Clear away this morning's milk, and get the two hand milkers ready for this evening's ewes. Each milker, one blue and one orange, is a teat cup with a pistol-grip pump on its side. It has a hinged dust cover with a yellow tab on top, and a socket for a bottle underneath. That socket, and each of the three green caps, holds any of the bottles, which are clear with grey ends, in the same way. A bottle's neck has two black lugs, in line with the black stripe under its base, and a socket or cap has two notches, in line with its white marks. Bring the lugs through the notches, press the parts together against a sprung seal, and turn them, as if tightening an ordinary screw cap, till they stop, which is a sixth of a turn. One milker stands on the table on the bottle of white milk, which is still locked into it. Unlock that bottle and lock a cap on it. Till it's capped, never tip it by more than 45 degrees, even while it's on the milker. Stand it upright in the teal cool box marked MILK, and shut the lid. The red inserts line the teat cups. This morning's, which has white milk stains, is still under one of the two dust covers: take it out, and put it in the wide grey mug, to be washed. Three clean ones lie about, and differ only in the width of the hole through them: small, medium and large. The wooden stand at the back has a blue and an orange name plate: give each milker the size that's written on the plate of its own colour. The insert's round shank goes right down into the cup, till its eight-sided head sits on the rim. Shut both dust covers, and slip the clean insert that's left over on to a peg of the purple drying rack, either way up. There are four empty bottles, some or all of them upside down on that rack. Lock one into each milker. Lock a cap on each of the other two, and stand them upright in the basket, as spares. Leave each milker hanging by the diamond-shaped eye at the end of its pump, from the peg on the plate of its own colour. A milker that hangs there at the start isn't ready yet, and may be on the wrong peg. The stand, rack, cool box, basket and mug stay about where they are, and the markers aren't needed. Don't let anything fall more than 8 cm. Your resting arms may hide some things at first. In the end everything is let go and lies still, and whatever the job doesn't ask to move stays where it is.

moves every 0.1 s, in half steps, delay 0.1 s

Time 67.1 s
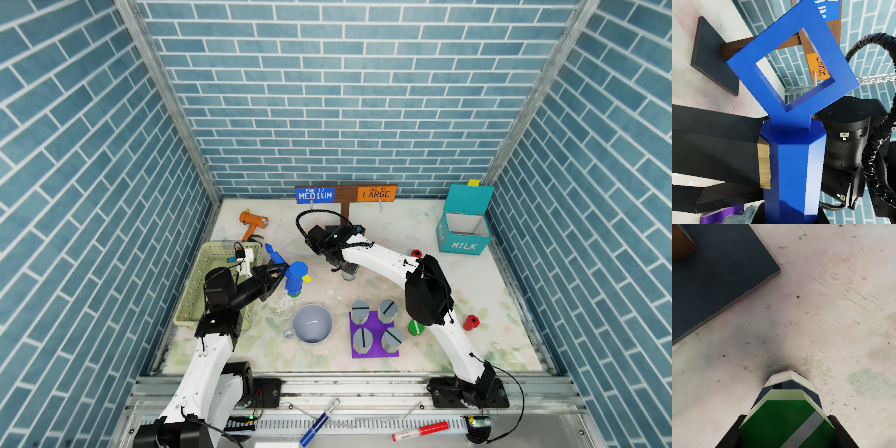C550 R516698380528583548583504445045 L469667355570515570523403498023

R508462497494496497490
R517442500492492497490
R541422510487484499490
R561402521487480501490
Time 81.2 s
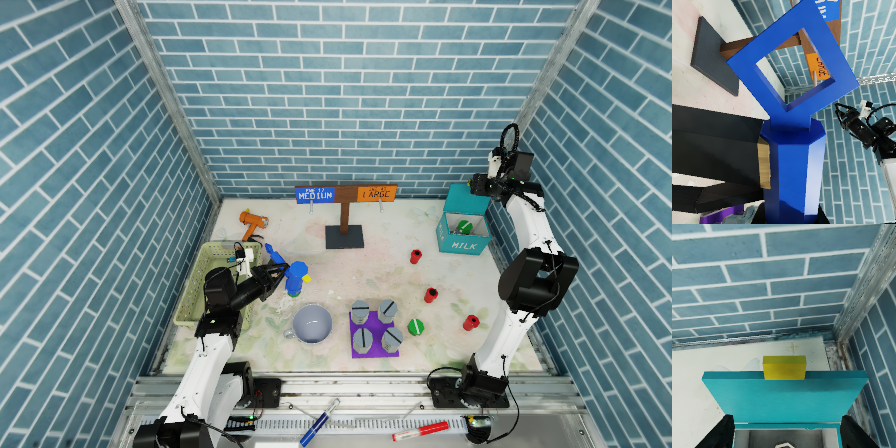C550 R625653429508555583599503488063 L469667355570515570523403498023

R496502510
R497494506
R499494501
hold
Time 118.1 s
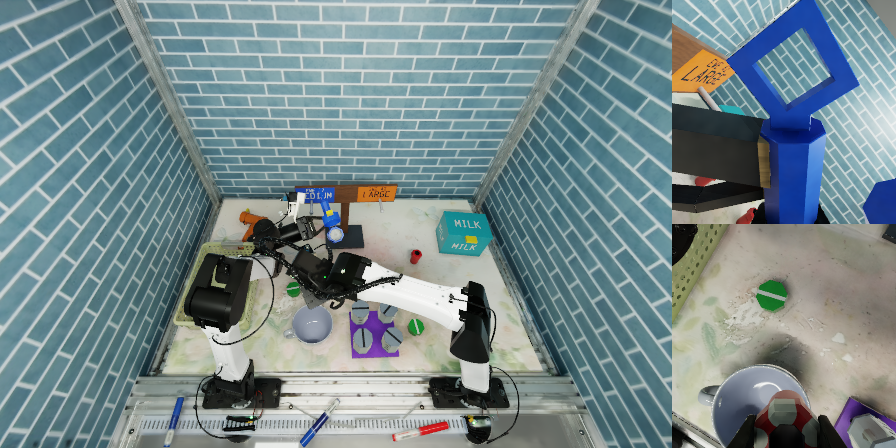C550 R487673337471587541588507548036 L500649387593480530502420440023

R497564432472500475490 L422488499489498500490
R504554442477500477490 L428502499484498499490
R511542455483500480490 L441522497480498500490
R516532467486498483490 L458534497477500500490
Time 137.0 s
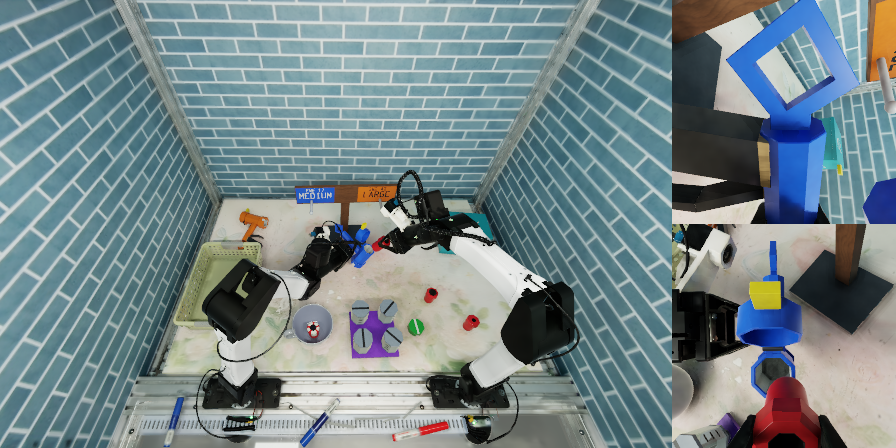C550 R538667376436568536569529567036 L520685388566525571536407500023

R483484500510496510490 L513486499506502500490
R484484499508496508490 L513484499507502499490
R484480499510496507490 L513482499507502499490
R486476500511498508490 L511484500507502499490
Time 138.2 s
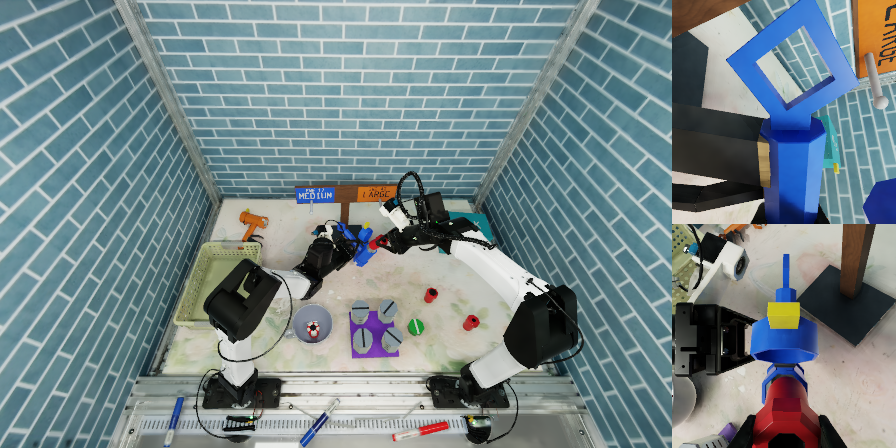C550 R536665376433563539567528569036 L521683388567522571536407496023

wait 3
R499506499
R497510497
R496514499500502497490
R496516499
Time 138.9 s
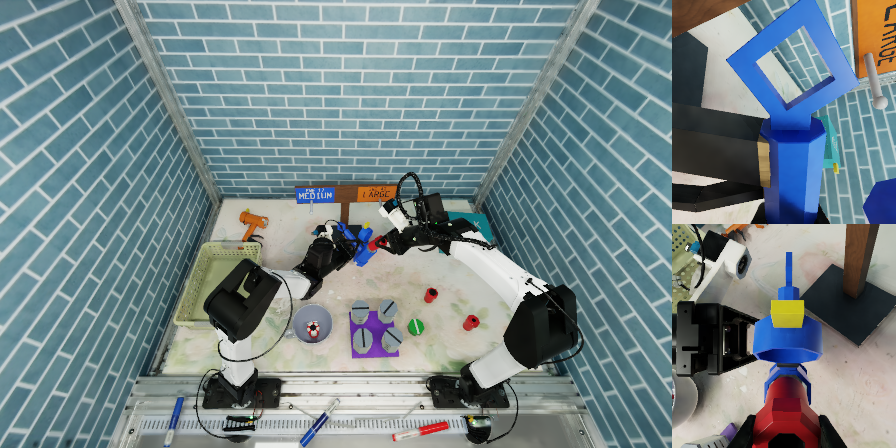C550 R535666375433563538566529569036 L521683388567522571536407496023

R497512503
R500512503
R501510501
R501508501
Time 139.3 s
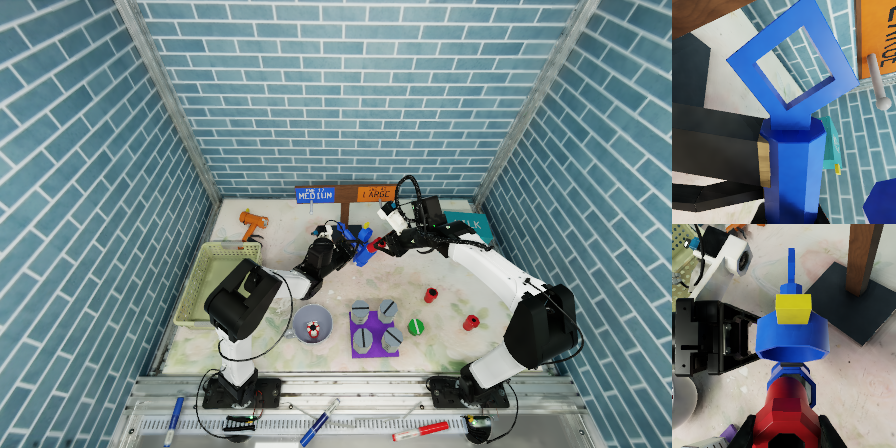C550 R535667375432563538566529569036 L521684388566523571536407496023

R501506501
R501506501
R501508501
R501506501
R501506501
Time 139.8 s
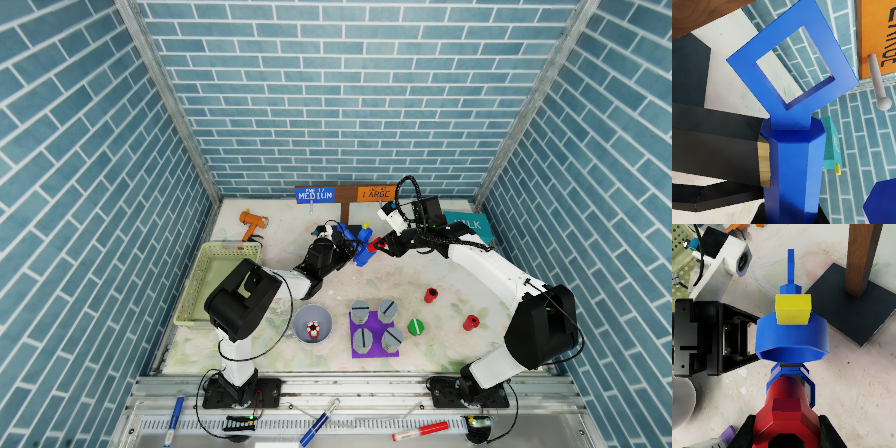C550 R535667375433563539566529569036 L521684388566523571536407496023

R503506500
R501506499
R501506499
R501506499
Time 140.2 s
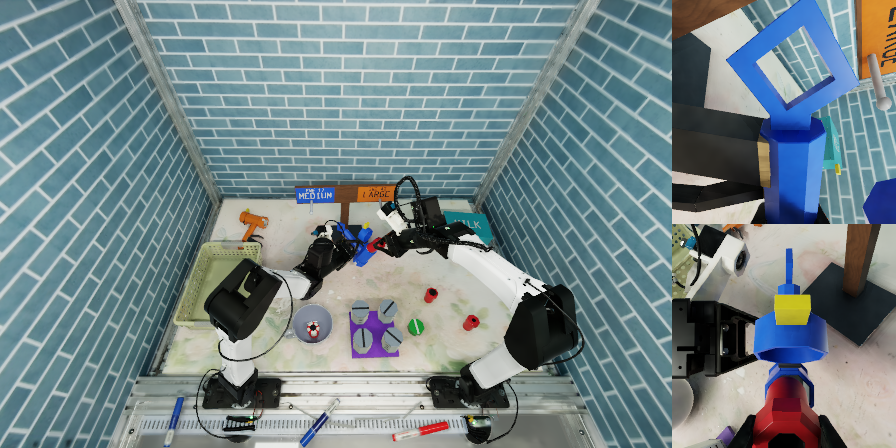C550 R535668375433563539567528569036 L521684388566523571536407496023

R501504499
hold
R500504500
R499506499
R494508503496498499490
R490508507494498497490
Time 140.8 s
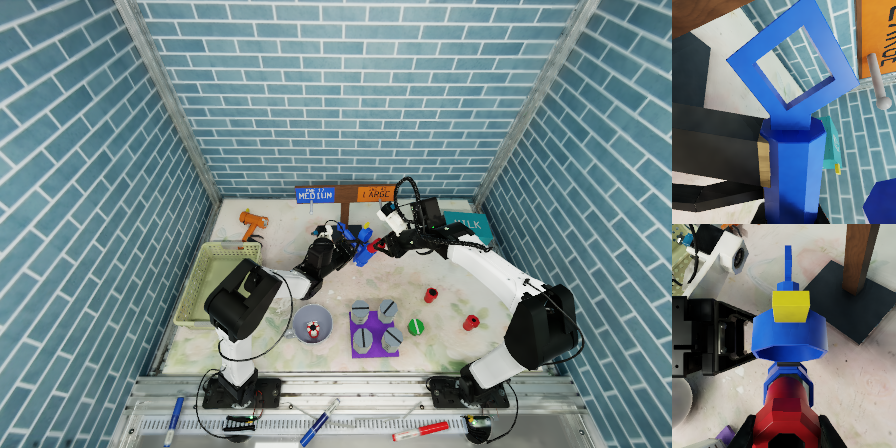C550 R535668375434564539567528569036 L521684388566523571536407496023

R490508507493498496490
R486510508490496493490
R486508508490496490490
R487506507492496492490
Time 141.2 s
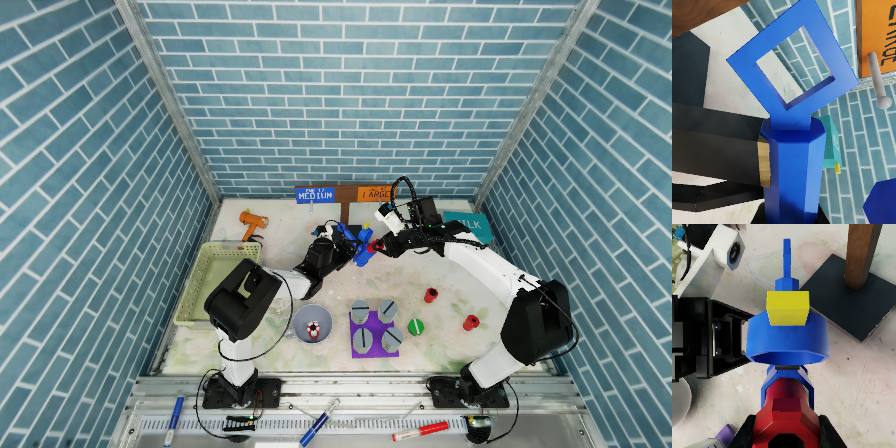C550 R534670376435567537568529568036 L521684388567523571536407496023

R487506507492494492490
R486506508492494492490
R484508507493492490490
R484512504493492490490
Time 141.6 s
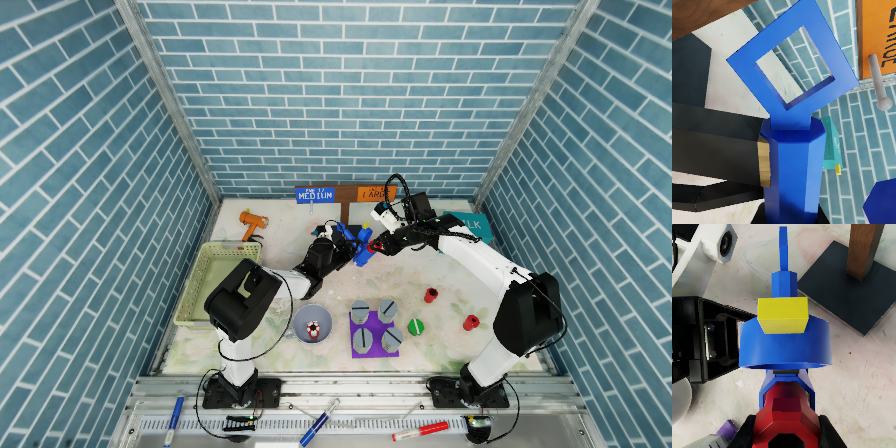C550 R533672376438571533569529567036 L521684388566523572536407497023

R487514501492492489490
R487516501492492489490
R489518500493492490490
R490518499496494493490
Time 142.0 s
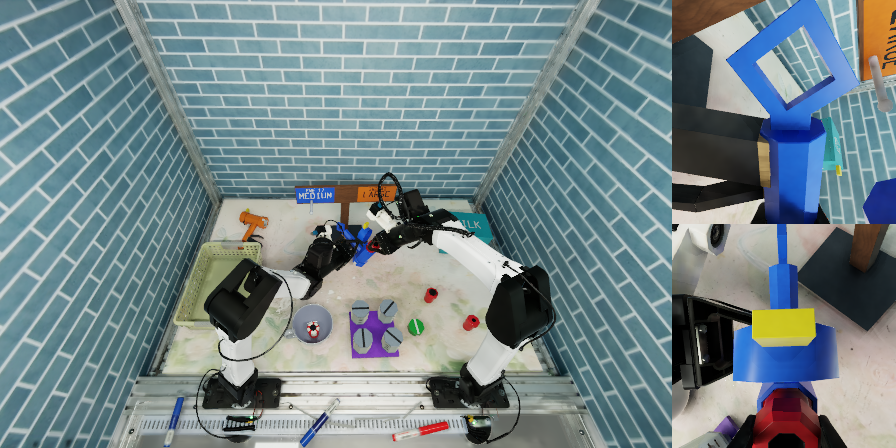C550 R531674377441575529569529566036 L521684388566523572536407497023

R494512497496494496490
R496506499497494497490
R496506499497494497490
R496504501
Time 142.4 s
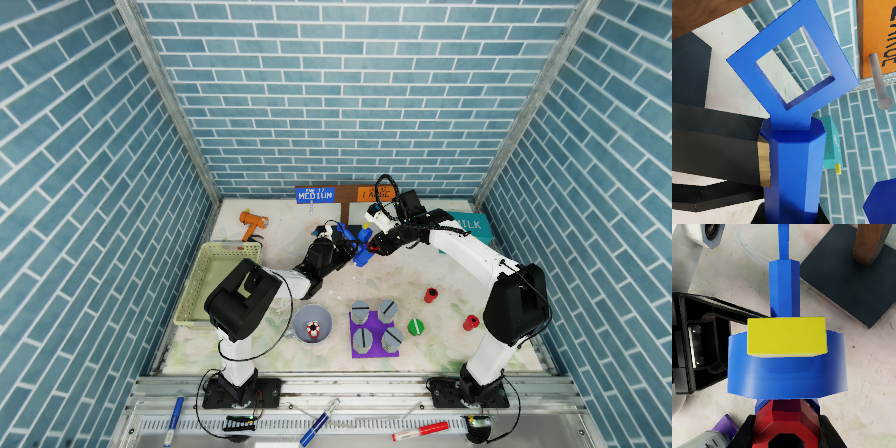C550 R531675377442577528569528566036 L521684388566523571536407497023

R496504501
R496502501
hold
hold
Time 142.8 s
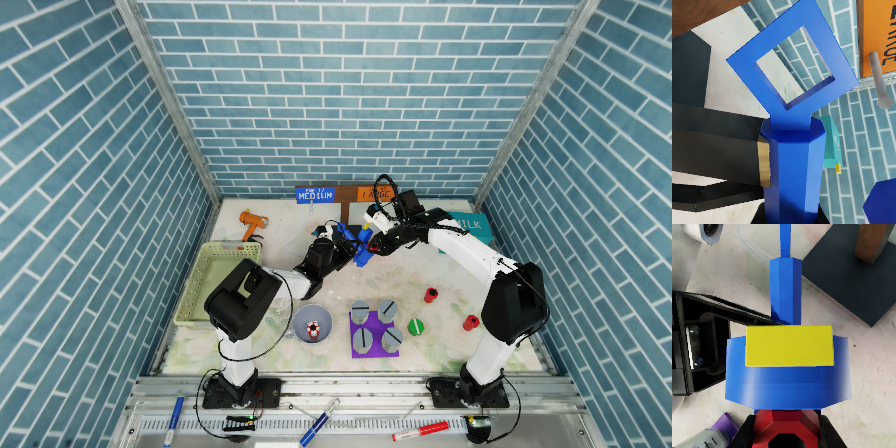C550 R531676376443578526569528567036 L521684388566523571536407497023

hold
hold
hold
hold
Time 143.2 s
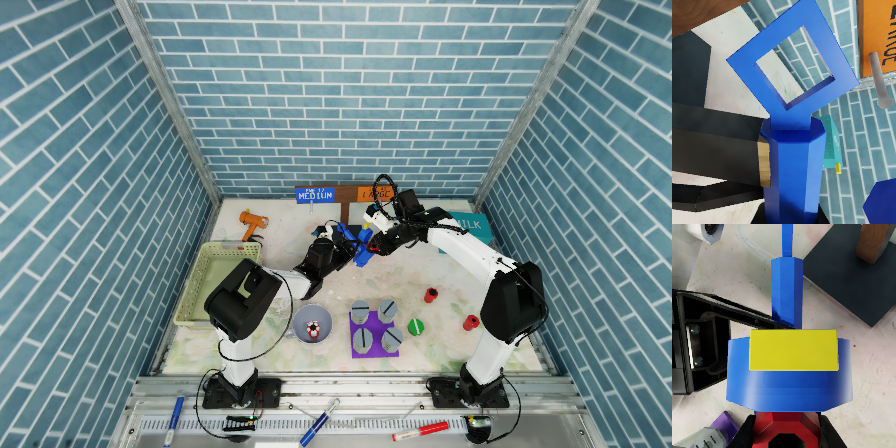C550 R531676377443578526568528568036 L521684388566523571536407497023

hold
R497500500500500503521
R497500500500500503521
R497500500500500503519
hold
R507498499499502499500
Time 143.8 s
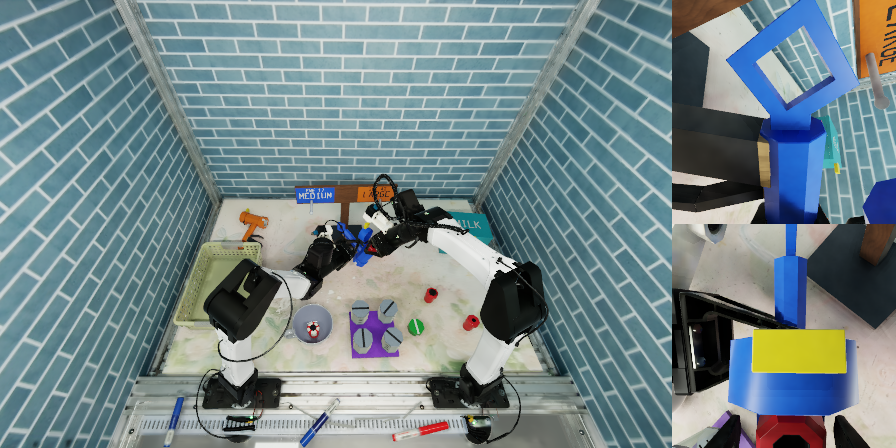C550 R530675376442577525567529568055 L521683388566523571536407496023

R516496496
R525482492
R534466486
R535456487
R535444493506502500500
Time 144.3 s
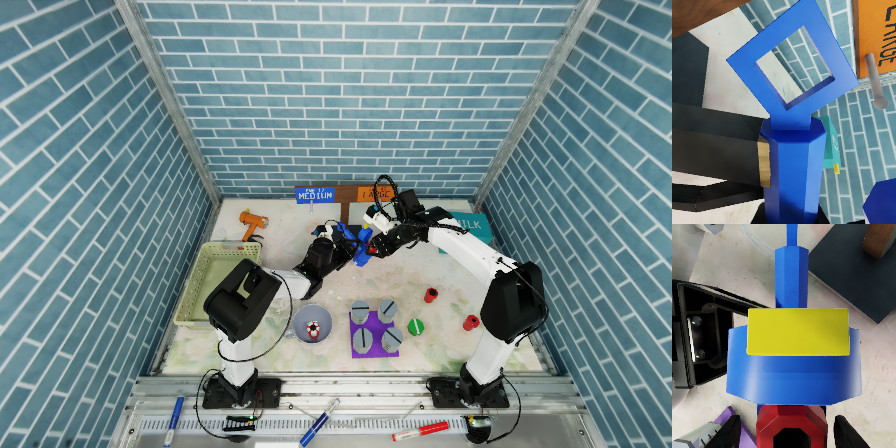C550 R531675375442578523567530568055 L521683388566523571536407496023

R525450494507502501500
R518460490 L500504500
R514468492
R513472493 L500504500
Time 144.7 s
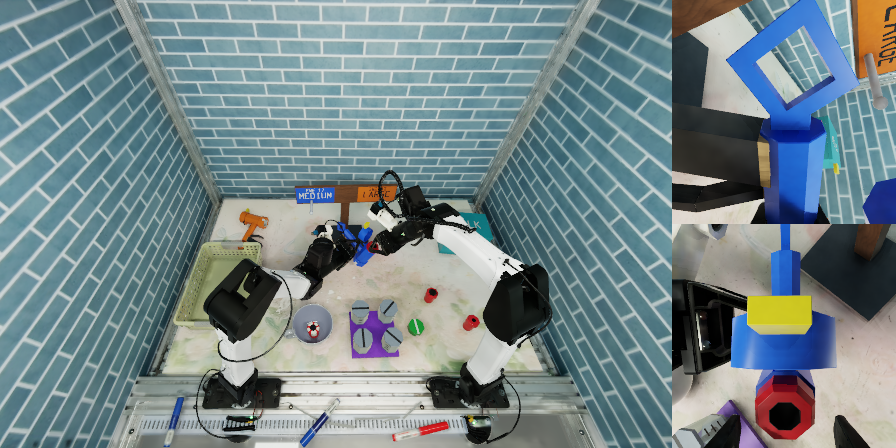C550 R533672375442578524567529568055 L521683388567522571536407496023

R513472496 L500504500
R513472496 L500504500
R511474497 L499504501
R507480499 L500504500
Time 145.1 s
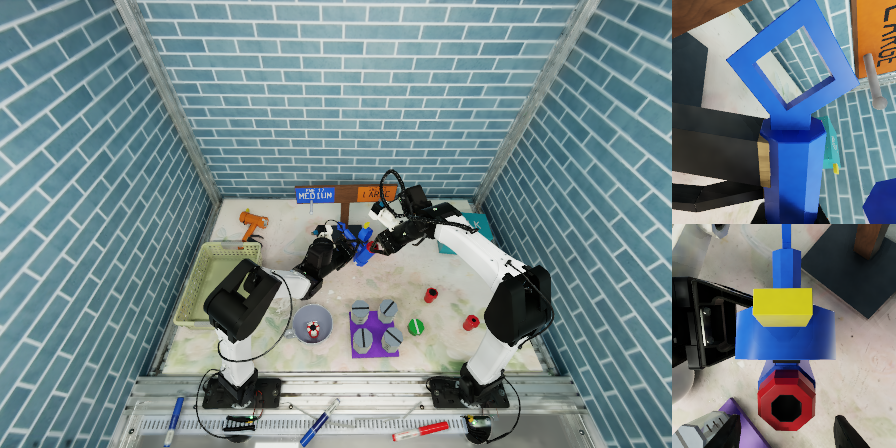C550 R534670375442578525568529568055 L521683388567522571536407496023

R504492499 L500504500
L500504500
R500506500 L500504500
R500506500 L500504500
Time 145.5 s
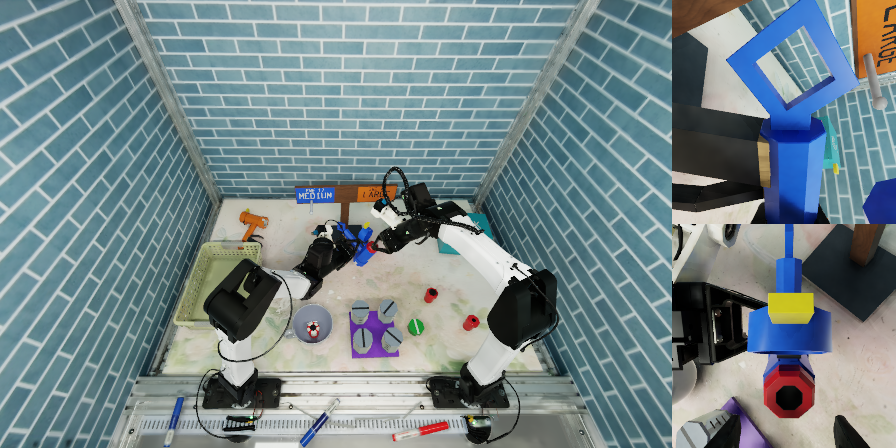C550 R535668374442577526568528568055 L521683388567522571536407496023

R500506500
R500506500 L500504500
R501506501
R501506501 L500504500
R501506501
R500506500
R500506500
R501506501
R501506501
R500506500
R500506500
R500506500
R500506500
R508504489 L490510507496488504490
R514504477 L479516513494476508490
R521500465 L476520513493466513490
R524484462 L477524506492464514490
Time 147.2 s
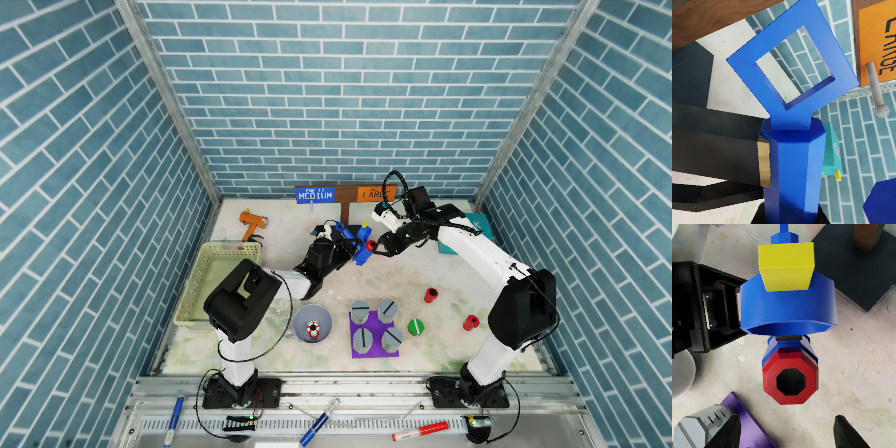C550 R536671372443579523568530567055 L520683389562523575537407498023

R521474467508500503500 L480522503492466514490
R514474480508498503500 L482516504493474513490
R507482487507498501500 L479514504493468516490
R506488489 L477516500492462517490
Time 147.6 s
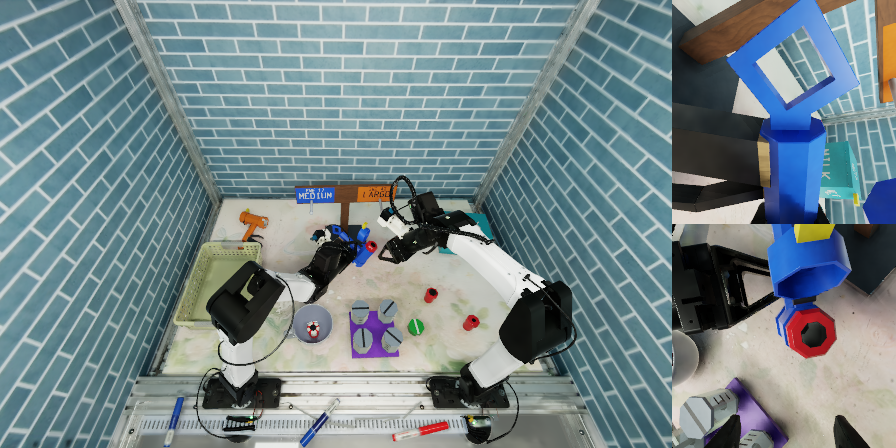C550 R540670367443578525569529567055 L519686389550528582542409506023

R504490490 L482516496492468514490
R503486494 L487518493492472514490
R503484497 L486520494492472517490
R501484499 L487518496493476516490
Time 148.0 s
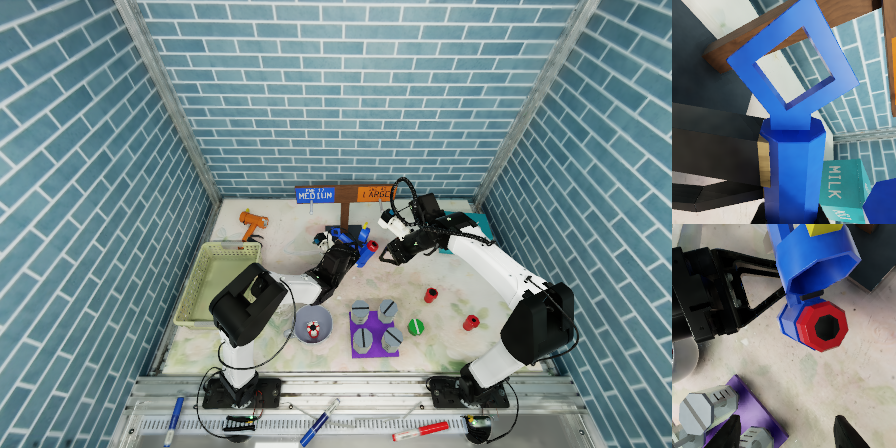C550 R540671366443579524568529567055 L518687388538532587545412512023

R500484497 L496518493493482513490
R500486497 L497524492493488513490
R500492497 L494526494492490511490
L493524496492492511490
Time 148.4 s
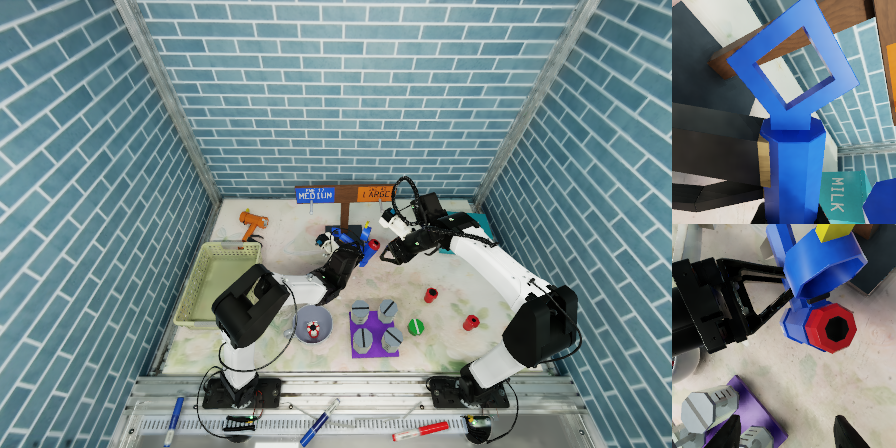C550 R540669366443578526568528568055 L520686387532532589546413515023

L490522496493494510490
L490520496494496508490
L490520496494496508490
L492520494494496508490
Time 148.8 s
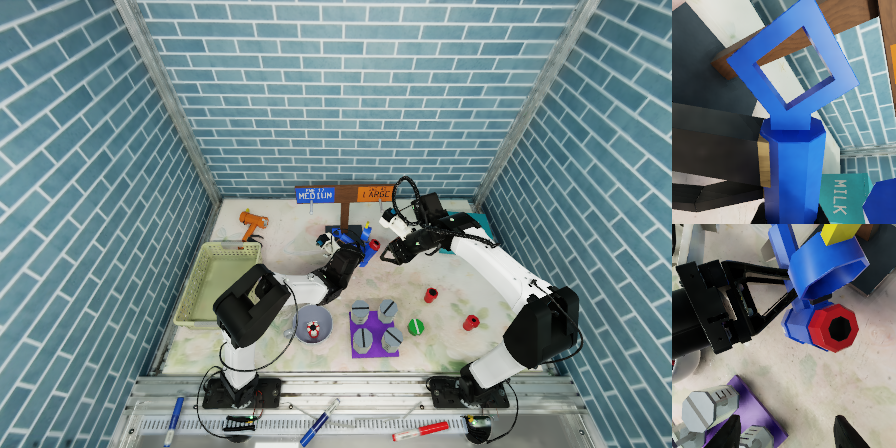C550 R540669366443578526568528568055 L520686387530533589546413517023

L493520496494496508490
L496514496496498507490
L497508497
hold
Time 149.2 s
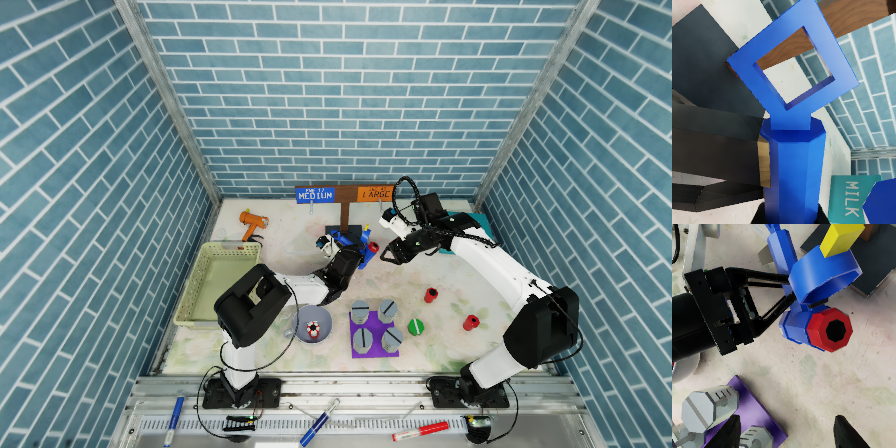C550 R540669366443578526568528568055 L519689387528537589549415519023

hold
L501496501
L501494501
L501496501
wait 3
R497496517503510497500
R494490534507520493500
R480472559513532490481
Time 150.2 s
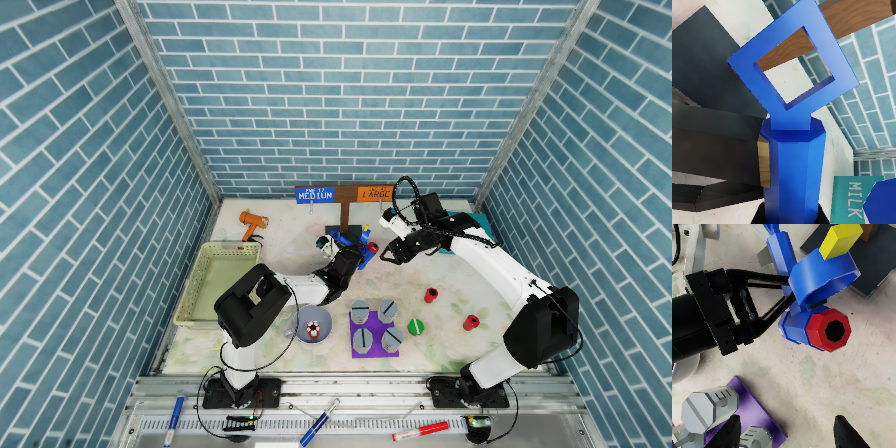C550 R540669366443578527569527567055 L518689387527537589550416520023

R466454582520542489481
R452444593524546490473
R452448591524550493483
R465462575520546494491
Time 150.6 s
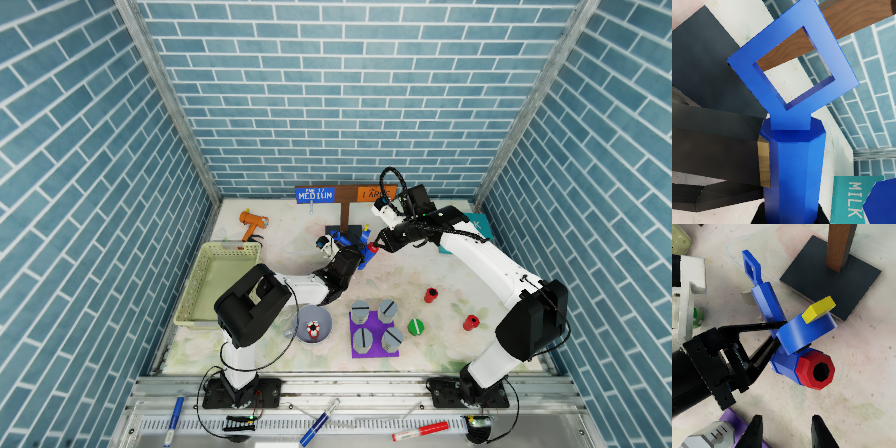C550 R533663375451577540578519560025 L518689387527537589550416520023

R460480571517542497486
R452492571517538497486
R459494561516530499494
R459510558513522501496
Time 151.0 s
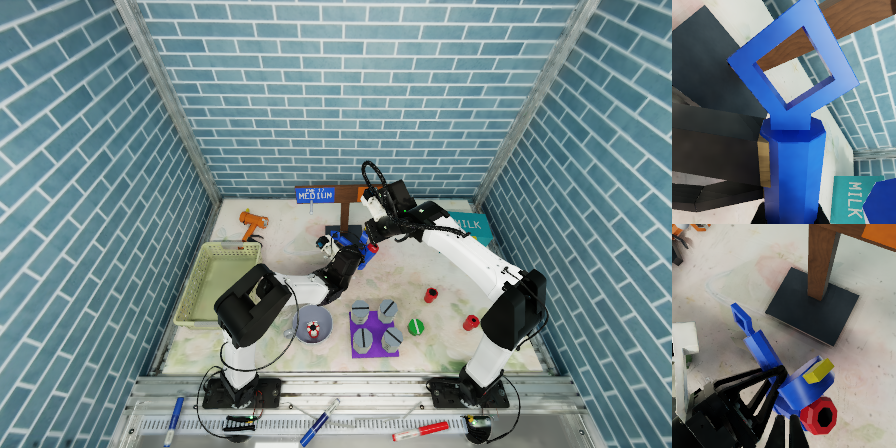C550 R525662383459576551586514549003 L518689387527537589550416520023

R462522555513518501500
R470526558510514501500
R477530557508510500500
R499512544508506500500
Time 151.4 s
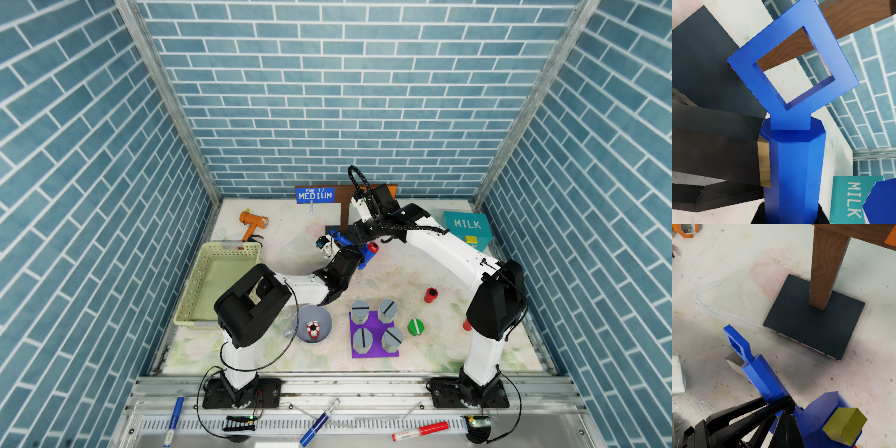C550 R520669388462576553588512545000 L518689387527537589550415520023

R517492534511506503500
R544482518511504503500
R568480508510504501500
R591488494510506499500
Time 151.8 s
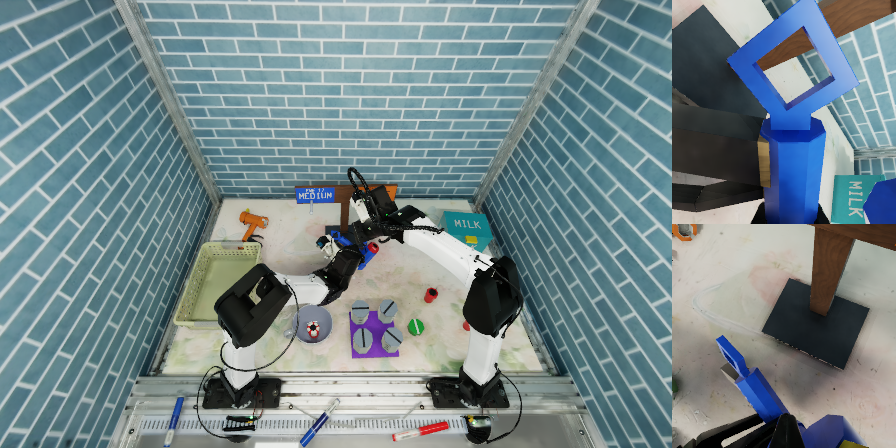C550 R520671390460574554588514546000 L519689387528537589551416519023

R598498487510508499500 L499494501
R583520479508508497500 L499494501
R565534475508506500500 L499494501
R537538475508502500500 L499496501
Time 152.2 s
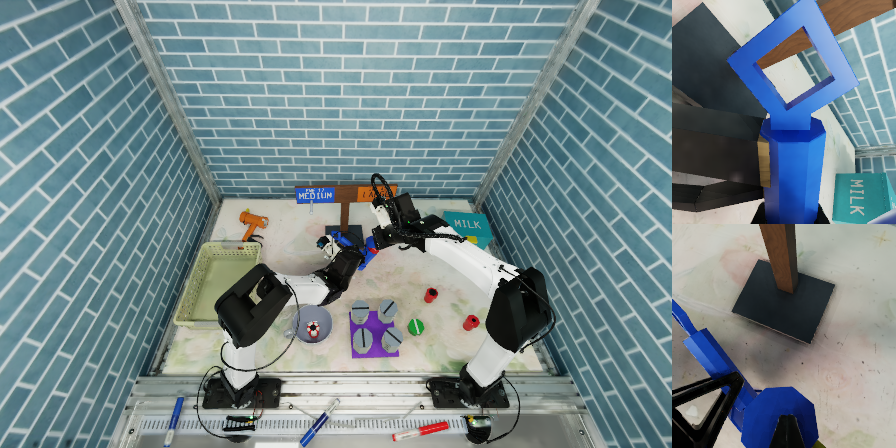C550 R535675386464575556590512542000 L519689386528537588551416519023

R523540475506500500500 L499496501
R507524484506500500500 L499496501
R501514490 L499494501
R510510487500500497500 L500492503
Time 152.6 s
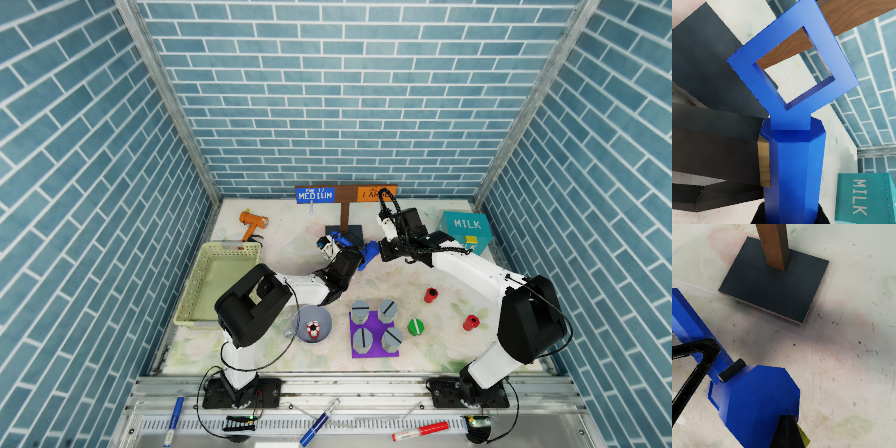C550 R539681382464574557590512542000 L519690386528538588552417520023

R518506484494502494500 L501492501
R525488477494502494500 L501492501
R531472469493500496500 L501492501
R530460473496502496500 L501492501
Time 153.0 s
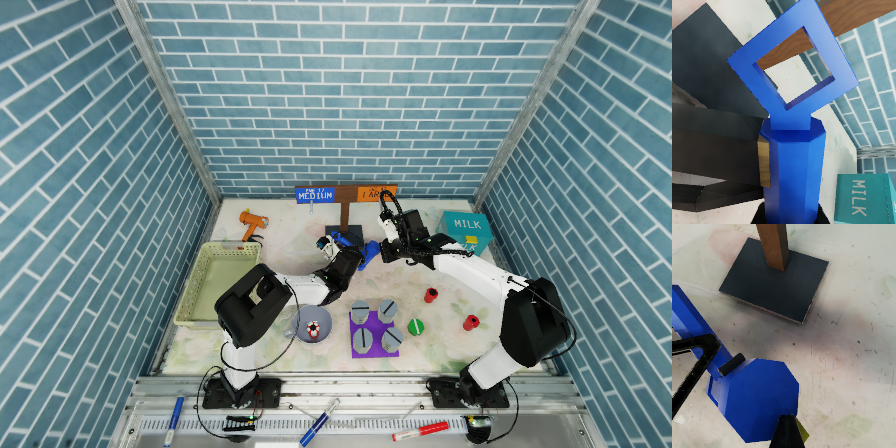C550 R540681380464573557590511542000 L519689386528537588551416520023

R527454482500502497500
R517462494 L497506497
R510466501 L496508496
R507470507506502500500 L497508497
